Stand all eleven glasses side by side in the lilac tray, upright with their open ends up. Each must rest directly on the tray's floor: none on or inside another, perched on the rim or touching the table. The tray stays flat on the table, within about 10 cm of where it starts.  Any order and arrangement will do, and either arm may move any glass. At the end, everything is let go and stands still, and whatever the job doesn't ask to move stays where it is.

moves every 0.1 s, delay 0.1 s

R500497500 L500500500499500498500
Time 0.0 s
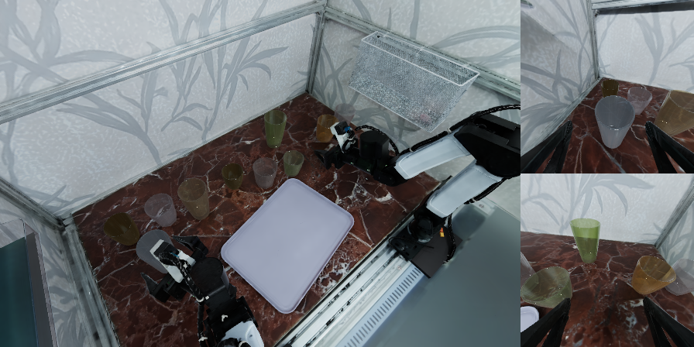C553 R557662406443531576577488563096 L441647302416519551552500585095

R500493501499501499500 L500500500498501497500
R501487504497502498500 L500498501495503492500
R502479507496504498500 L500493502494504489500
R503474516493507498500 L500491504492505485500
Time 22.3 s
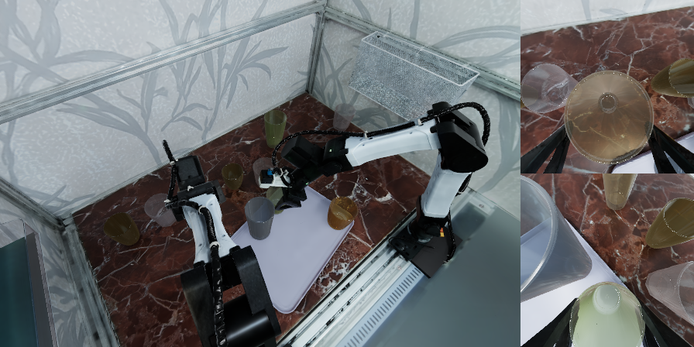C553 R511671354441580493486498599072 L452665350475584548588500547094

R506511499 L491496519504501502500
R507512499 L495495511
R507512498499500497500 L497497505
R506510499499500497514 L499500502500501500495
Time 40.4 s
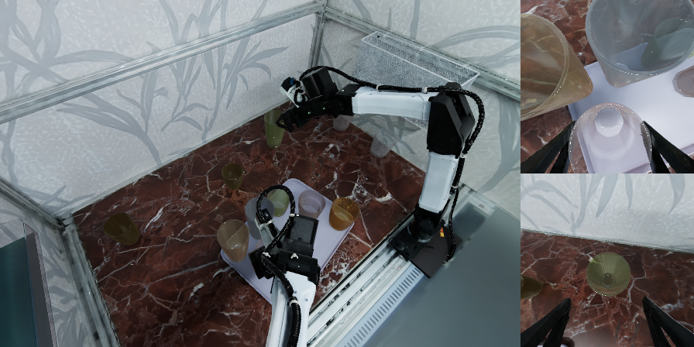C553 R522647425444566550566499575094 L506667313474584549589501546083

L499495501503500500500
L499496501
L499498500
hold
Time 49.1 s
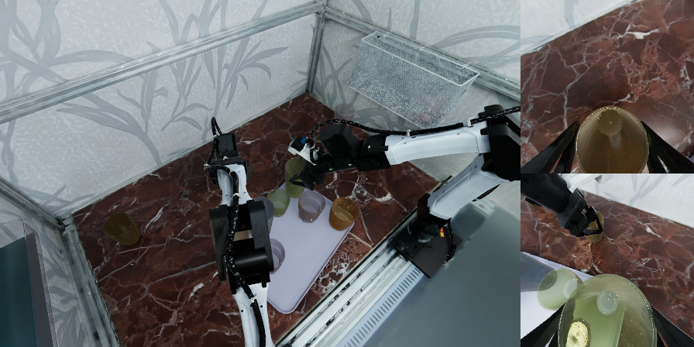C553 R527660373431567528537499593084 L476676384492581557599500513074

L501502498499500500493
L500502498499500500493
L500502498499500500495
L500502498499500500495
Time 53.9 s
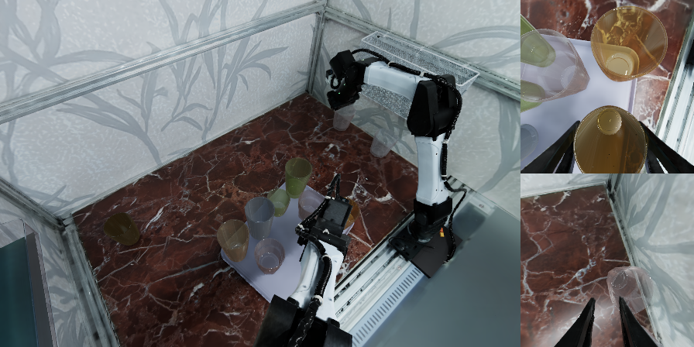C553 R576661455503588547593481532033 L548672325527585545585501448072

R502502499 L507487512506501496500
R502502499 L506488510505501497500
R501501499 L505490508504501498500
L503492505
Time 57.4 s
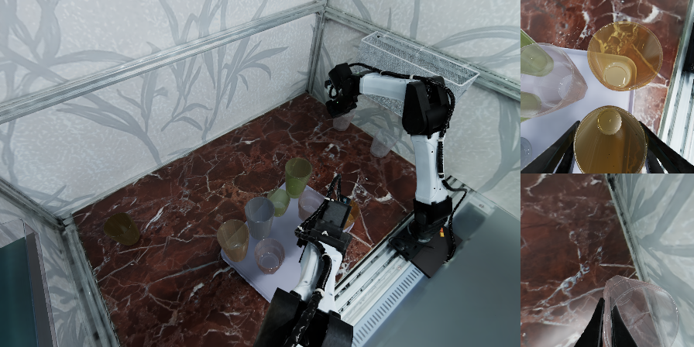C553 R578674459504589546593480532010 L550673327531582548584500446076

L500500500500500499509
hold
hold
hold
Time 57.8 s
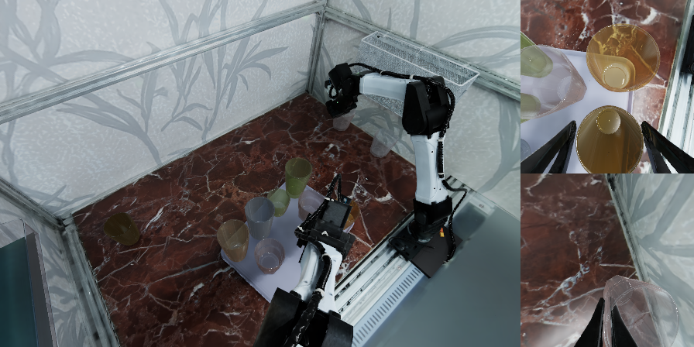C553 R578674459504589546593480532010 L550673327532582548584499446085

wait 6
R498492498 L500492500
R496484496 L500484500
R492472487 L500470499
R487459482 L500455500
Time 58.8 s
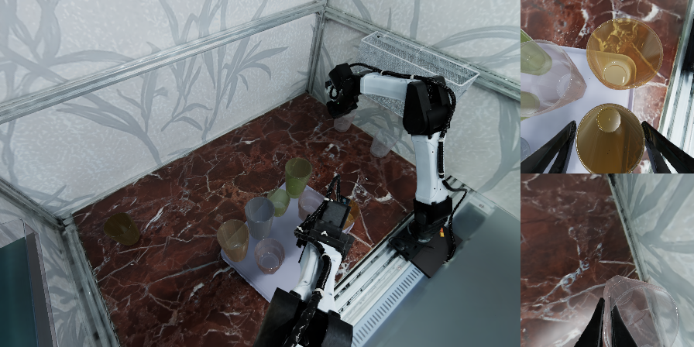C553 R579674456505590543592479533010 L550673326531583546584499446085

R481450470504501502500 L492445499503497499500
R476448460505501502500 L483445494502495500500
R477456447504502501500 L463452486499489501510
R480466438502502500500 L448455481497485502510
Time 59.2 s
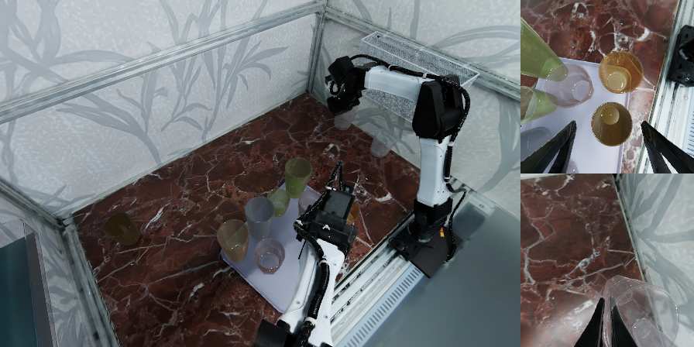C553 R573658444502589545592480534010 L547657327531580551586499450089

R484475434501503500500 L435460481497479502506
R485476433501504500500 L430463482497476502500
R486475435501505500500 L427470485497473502500
R486473435502505500500 L425476487497471503500
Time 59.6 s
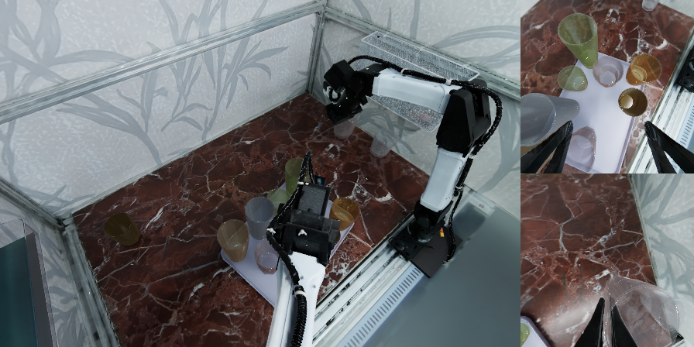C553 R567650421502590544591480536010 L525645324519580557596497472094

R488475434502505500500 L423483489497468503500
R490477433501505499500 L422486491498467502500
R489478433501501499500 L421489493499466502500
R489479434501498499500 L421490495499466502500
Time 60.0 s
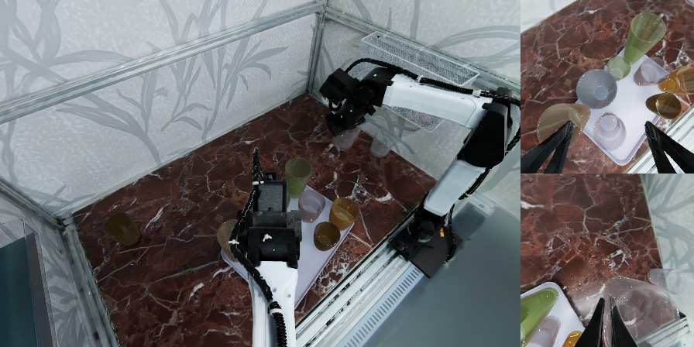C553 R560642398499589545590482538010 L499643322498582557600497508094

R487480434501493500500 L423493497500466502500
R486480434501489500500 L423497500500467502500
R482482435501485500500 L423503501499468502500
R477482436501482500500 L421504504500469503500
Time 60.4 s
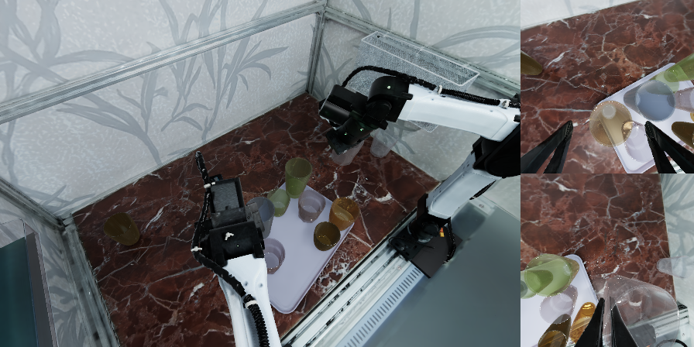C553 R554636374492590543583483553010 L474644320479584550591498542094

R471481439501479502500 L421503506502472504500
R466480440501477503500 L421503507503475505500
R461484441500475503500 L421504508503479505500
R457489439500473502500 L421505509502482505500
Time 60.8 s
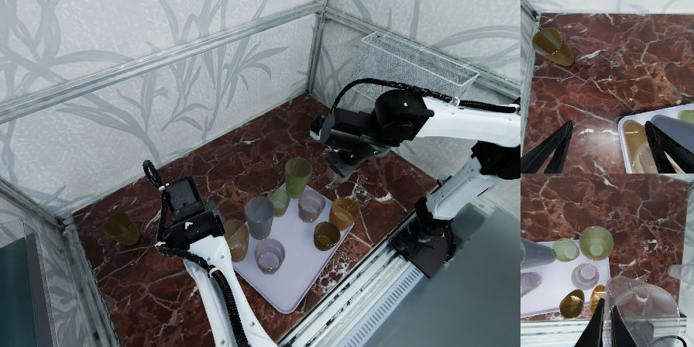C553 R545630353478590539567485573010 L450650321466584541575498566094

R452499439499471501500 L421507510502489505500
R449505438499470500500 L422508509502494505500
R448513443499472501500 L426509509502499505500
R447519447498473502500 L431509511502503505500
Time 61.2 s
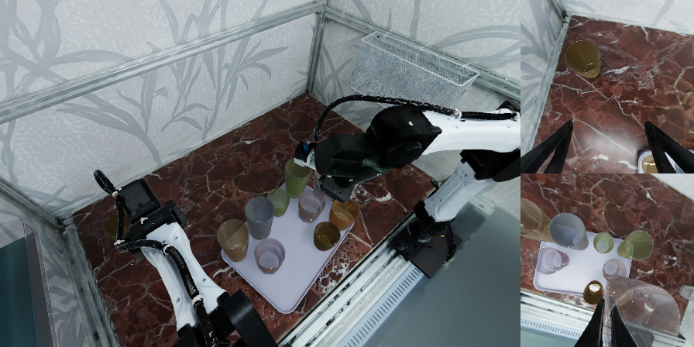C553 R533631334468590529542486590010 L425656321459584535564499577094

R455530459498476503500 L444506513502505504500
R461538468498478504500 L454505513501505504500
R470548479499480504500 L468501511501505504500
R475553483499481504500 L478499510501505503500
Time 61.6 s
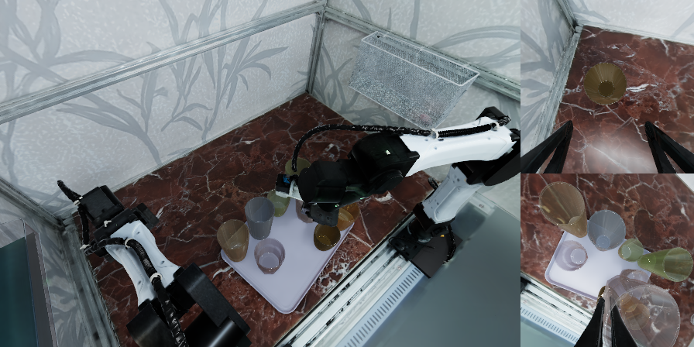C553 R526643325465592520522487597010 L409660323458583537565499576094

R476549487498483506500 L487497507500504502500
R476542489497485508500 L492496507500503502500
R475532491497488509500 L495497505500503502500
R476525493498491509500 L497498504
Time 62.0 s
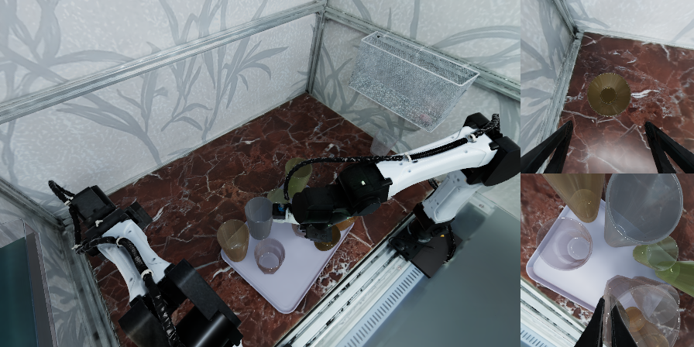C553 R526661322466593514507488599010 L406659323458582538566499575094

R477516495498494509500 L497499504
R479512495498496508500 L496499504
R482507496499497506500 L496499504
R484504497499498505500 L497499503
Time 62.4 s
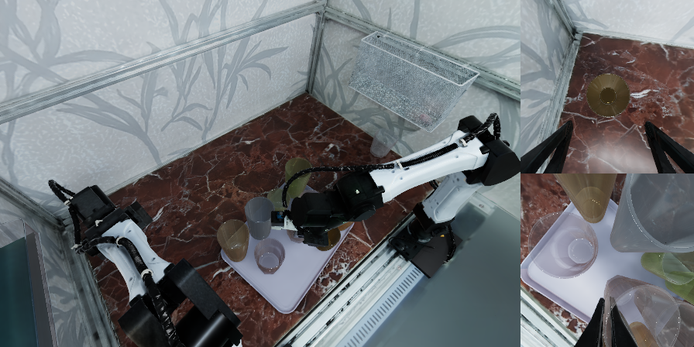C553 R524665322461591511503489599010 L406659324458582539567500574094

R486503497499498504500 L499499501
R489504498
R490504498
R490504499
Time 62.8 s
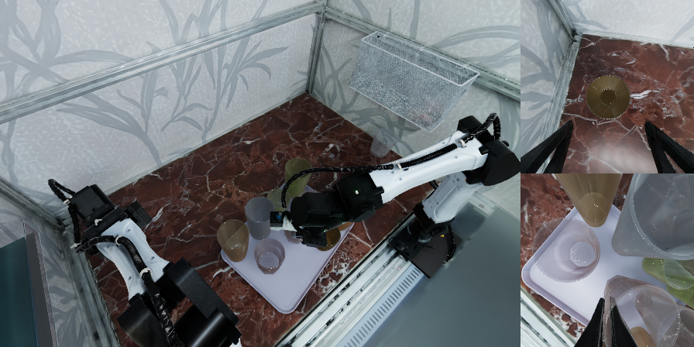C553 R523665321459591510502490599010 L406659324458582539568500573094

R491503499
R493504499
R496503499
R497500499
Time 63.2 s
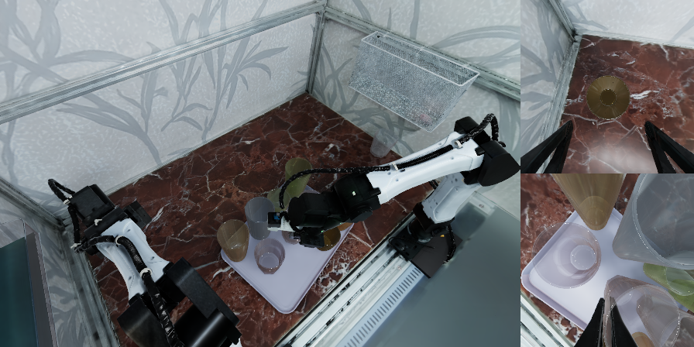C553 R521666321458590510502490599010 L405659324458582539568500573094

R498498499
R499498499
R499498500
R499498500
R499498500
R499498500
R499498500
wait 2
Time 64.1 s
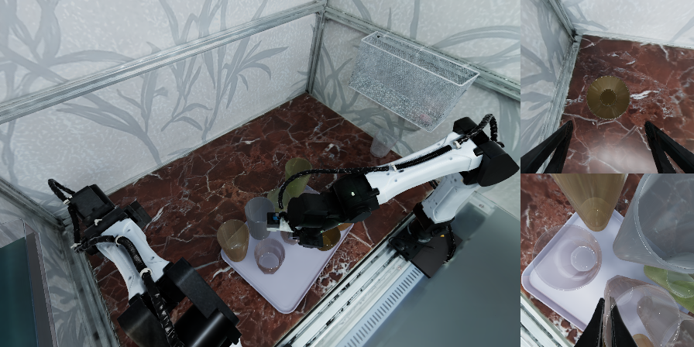C553 R520666321457590510502490600010 L405659324458582539568500573094

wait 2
R501504501502501499500 L498506502
R500509501503501499500 L496513504
R500514502505501500500 L490524509
R499518504506501500500 L486534513
R500517504505501501500 L482534516
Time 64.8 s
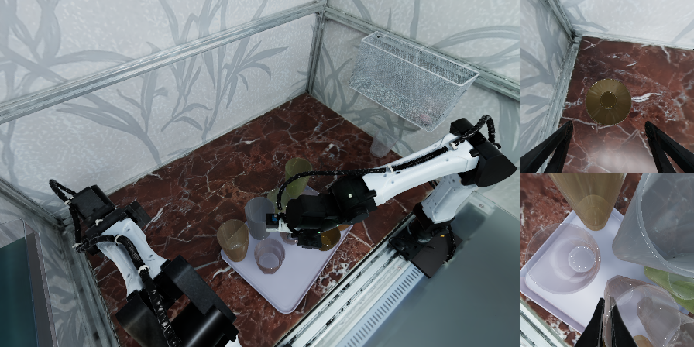C553 R519668322457590512503488599010 L403664326458582539568500573094

R503517502504501500500 L480527518
R504513501503500500500 L482512516
R503509500 L486503513
R503507499 L493500507
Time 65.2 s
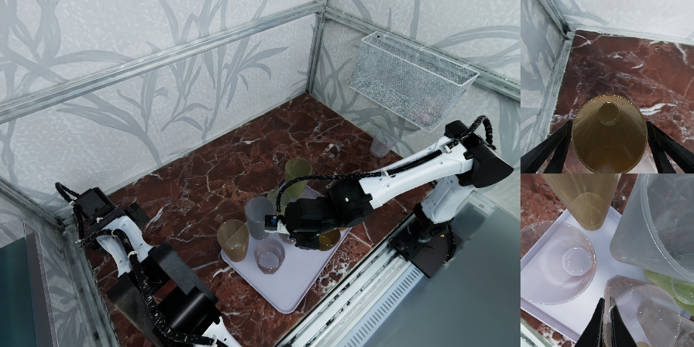C553 R519670323457589513503487599010 L397671331458582539568500573094

R504507499 L497502503
R505508500503500498500 L501505500499499499495
R506508500503500498500 L501507500499499499495
R505507500 L501507500499499499493
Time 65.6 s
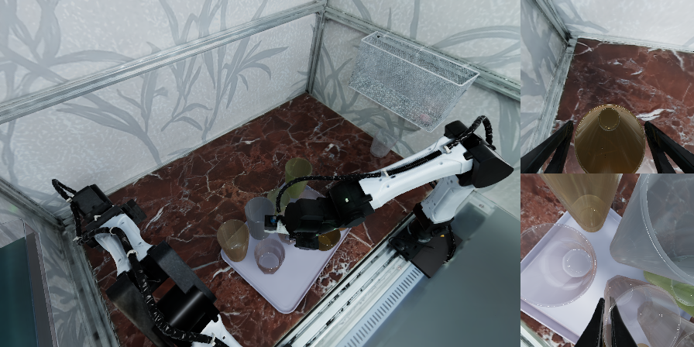C553 R519671322457589514503486599010 L396670332457581540568500574090

R504505500 L501507499499499499493
R502502501 L501506499499499499493
L501504499499500499493
L501502499499500500493
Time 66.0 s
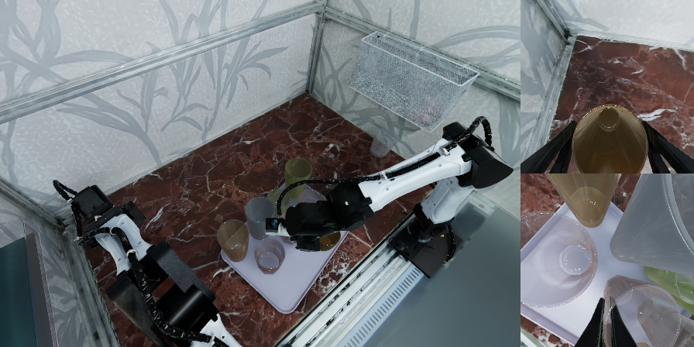C553 R520672323458589516503484599010 L396671332458582539567500574081

L500501499499500500493
L500501499500500500493
L500501499500500500493
L500501499500500500495
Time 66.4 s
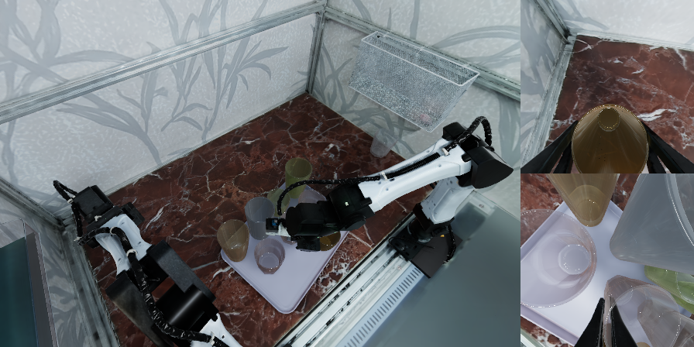C553 R520672323458589516503484599010 L396671332458582539567500574076

L501501500500500500495
R499499499499500500515 L501501500500500500506
R500499499500500500515
R500499499500500500510
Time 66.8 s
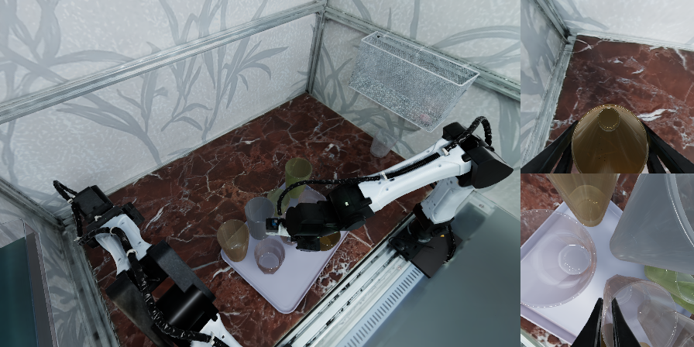C553 R520672323458589516503484599023 L396671332458582539567500574075

hold
hold
hold
hold
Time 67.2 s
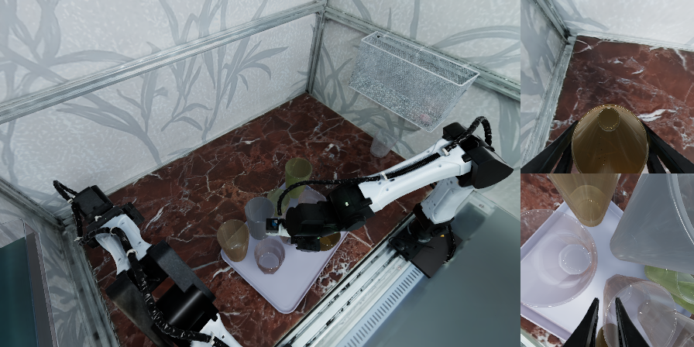C553 R520672322458589516503484599023 L396671332457581539567500574075

hold
R500492500 L502493498
R500485500 L503485498
R500474500 L511473494
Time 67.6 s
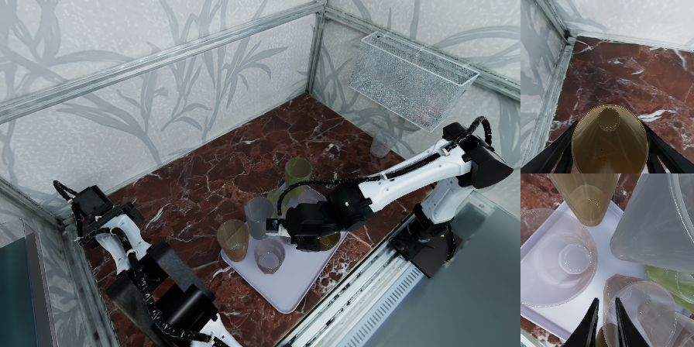C553 R520672322459590516503484599023 L396671332457581539567500574075

R500464500 L518460490
R502460502 L535449479
R506458504 L548440472
R516460512499502501500 L561440466
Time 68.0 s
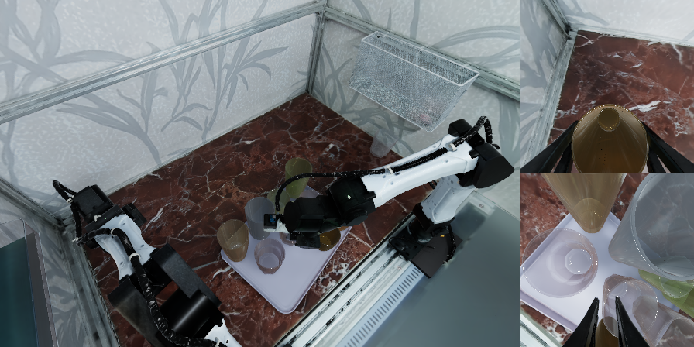C553 R519663322458589516503484599023 L404665326460584537567499574075

R523463520500503500500 L564443466502501503500
R537468536500507500508 L566453464501502502500
R547473549500511499508 L567461463501503501500
R558482559500515498505 L569467462500504501500
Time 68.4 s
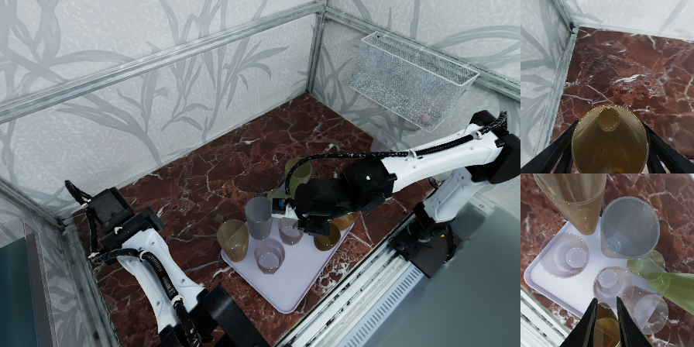C553 R526652330456588518510484598031 L425651315459582540569500572075

R562488560501517497500 L571469462500505500500
R562493559501519496500 L573471464500506500500
R562496558501520496500 L574473464500506500500
R562497558501522496500 L576478464499506499500
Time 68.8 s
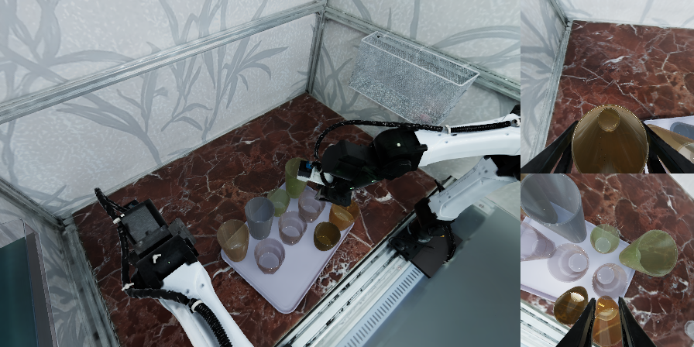C553 R544648350462588527531484594031 L448642305461581544574499567075

R563498558501524496500 L577482464498506499500
R562497557501524496500 L578486466497506498500
R562498556501524496500 L578490467496505498500
R562499555500523496500 L575495470496503498500
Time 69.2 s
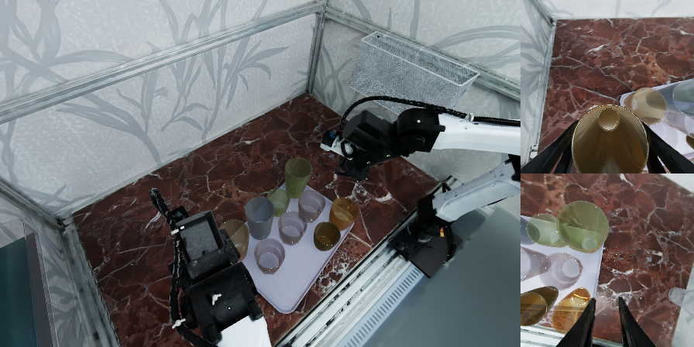C553 R562646371472588538557483580031 L474635299467580550583498556075

R562500554500521496500 L570498471496500498500
R560504552500519496500 L562501473496497499500
R557507550499517497500 L555501476497494501500
R554514548499514498500 L545503482500491502500
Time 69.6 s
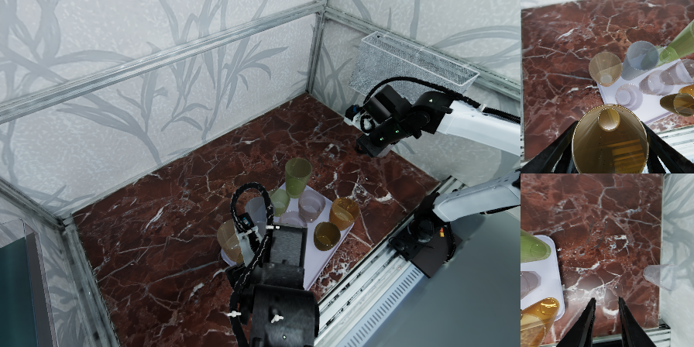C553 R583646390488588545578480560031 L503637293477584550590499543075

R549519551500512499500 L538507488502490502500
R543528549499508500500 L522518493504489502500
R538532547500504500500 L512527497504491501500
R529529541 L501538499505493501500
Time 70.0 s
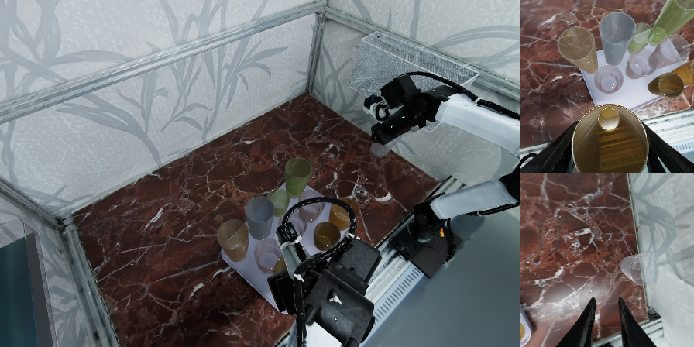C553 R601653406500590544587478545031 L517645290476585547590501544075

R522525535503497502500 L499544503505496501500
R512516526503495503500 L499539505505498500500
R507511519503495503500 L499530508506500499500
R501506512502495502500 L500515509507500499500
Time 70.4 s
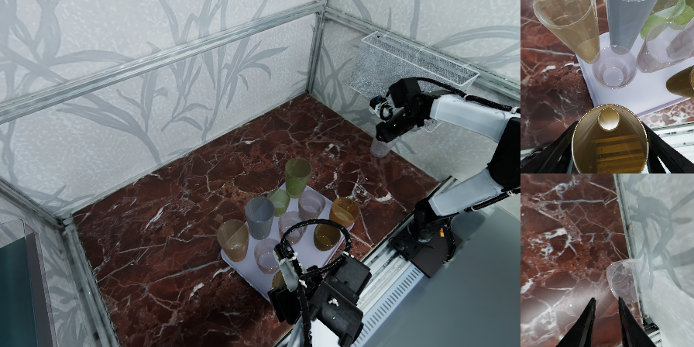C553 R608660414500589545587478544031 L516662289473585546588503547075

R499504506501496502500 L500508508507500499500
R498504502500497502500 L499499506506500500500
R499504500 L497495504504500501500
R500504500 L496493503503500502500
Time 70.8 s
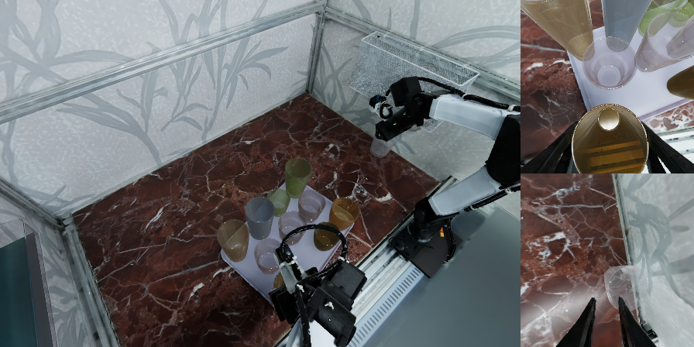C553 R608660416498588547586478545031 L517666291475584549589499546075

R500504499 L495493501503500503500
R500504499 L494493500502500503500
R499503499 L493493500502500503500
L494494500501500503500
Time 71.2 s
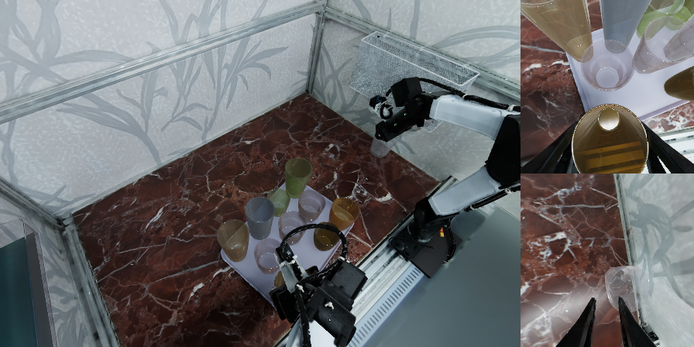C553 R608661416497589546586479546031 L517665292475583550588498547075

L496495499
L497497499
L498498500
L500498500
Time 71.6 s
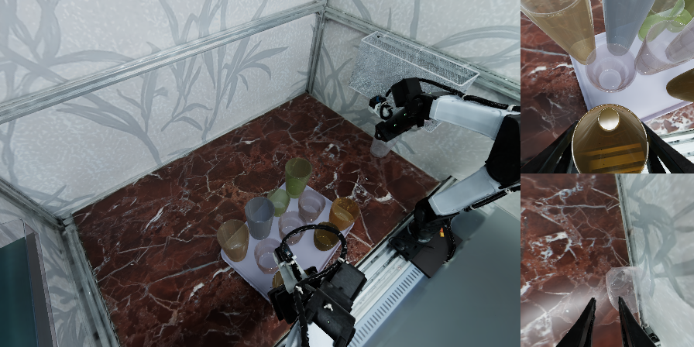C553 R608661416496589546586479547031 L516665291473582550589501546075

L501498501
L501497501
L502498502
L501498501
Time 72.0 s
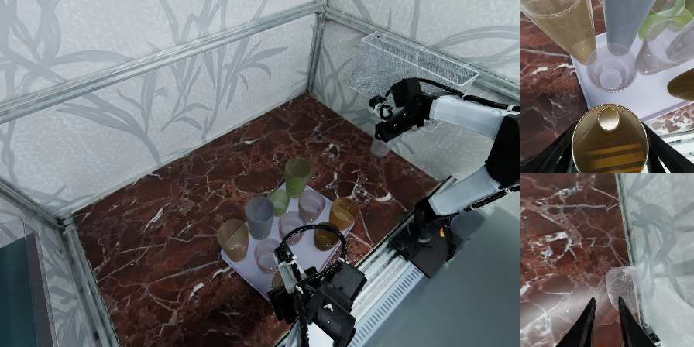C553 R608661416496589546586479547031 L516664291473582550589501546075

hold
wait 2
R502508503 L501503500
R503516506 L500506500
R504526509 L500511499
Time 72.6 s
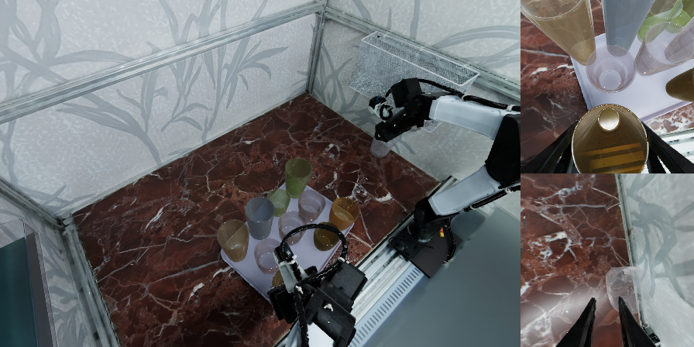C553 R609663416497589545586480546031 L516664291474582550589500546075

R503531512 L500515498501500499500
R501524513503499500500 L499517497
R499516513504499500500 L499515498
R498503512505498501500 L501509500
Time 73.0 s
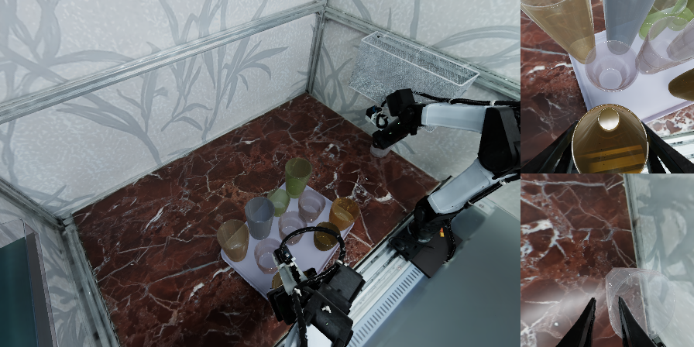C553 R610674417498590543586480546031 L516667291474582551589500546075

R498498509504499501500 L501507500
R498497506503499501495 L500507499
R498498503502499500495 L499507498
R498498502501499500493 L499508498
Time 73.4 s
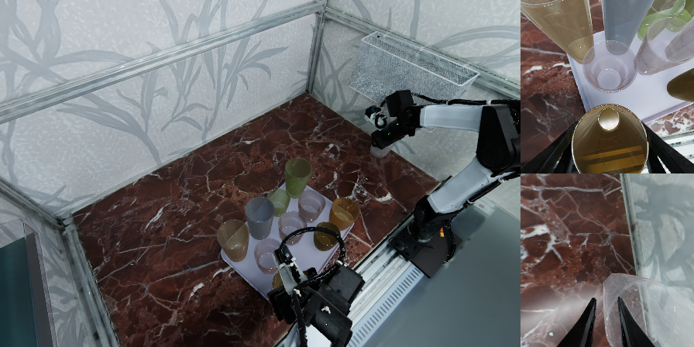C553 R610673419497589546586479546027 L516667292475582552589499546075

R498499501501499500493 L499506498
R498499501501499500493 L500504499
R499499501500499500493
R499499500500499500493
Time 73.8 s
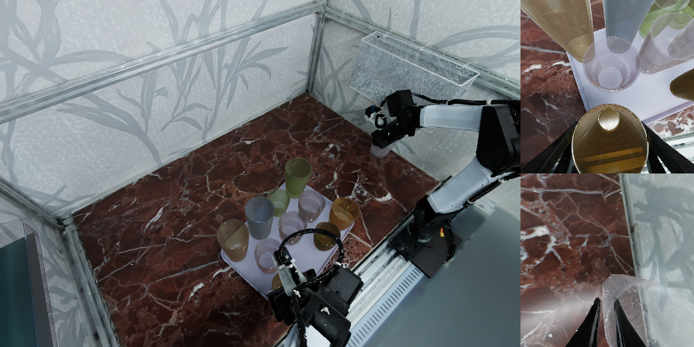C553 R610673420497589546586478546018 L516668291474582551589499546075

R499499500500500500493
R499499500500500500494
R500499500500500500495
R500499500500500500495
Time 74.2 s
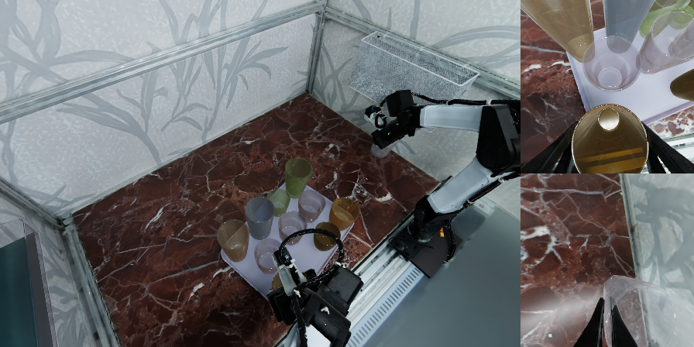C553 R610673420497589546586478547010 L516668291474582551589499546075

R500499500500500500495
R500500500500500500495
R500499500500500500495
R500500500500500500495
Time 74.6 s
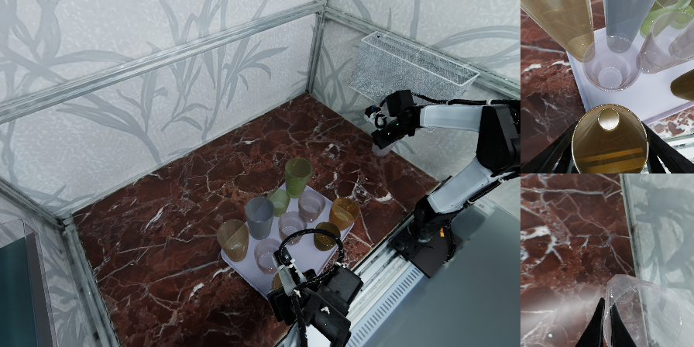C553 R610673419497589546586479547008 L516668291474582551589499546075

R500499500500500500506
hold
L499500499500500500514
L499500499499500500514
L499500499499500500510
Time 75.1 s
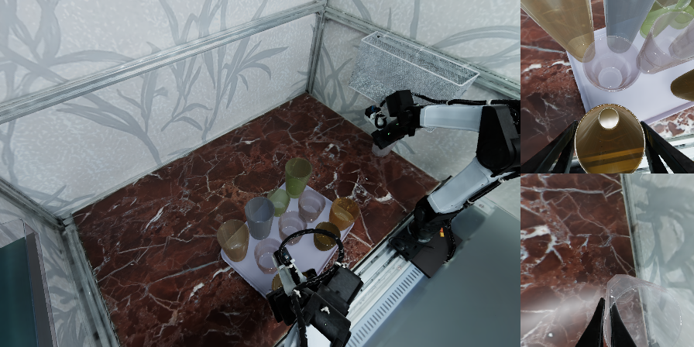C553 R610673419497589546586479547009 L516668291474582551589499546088

hold
hold
hold
hold
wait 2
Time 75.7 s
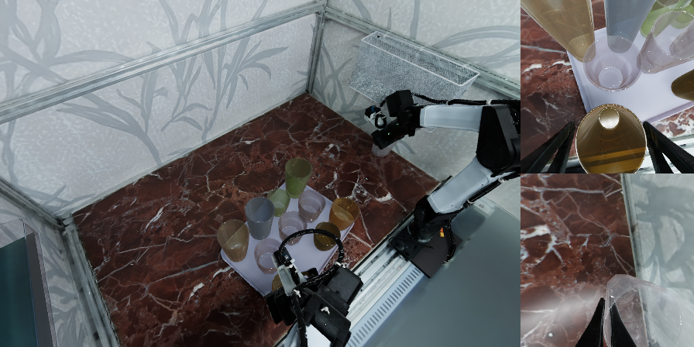C553 R610674419497589546586479547009 L516668291474582551589500546088

hold
hold
hold
L502499501
L502499501
L502499501
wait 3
